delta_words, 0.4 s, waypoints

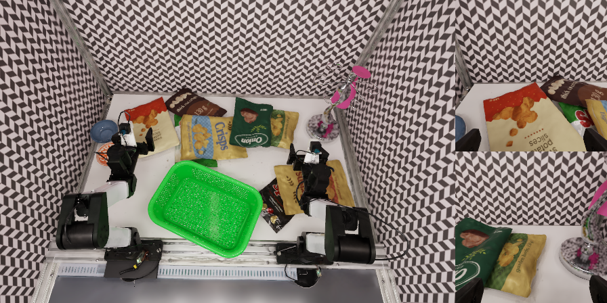R 305 837 497, 1 11 99, 100 -4 -1, 90. L -328 815 548, 3 11 99, 100 1 -3, 90. Camera 1000, 1 87 49, 100 -1 0

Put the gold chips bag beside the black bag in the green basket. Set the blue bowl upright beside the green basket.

R right 14 down 18 near 30 tipnear 20 ccw 14 tipright 11 close 9 L left 56 down 28 away 44 tipnear 28 ccw 12 tipleft 3 close 23
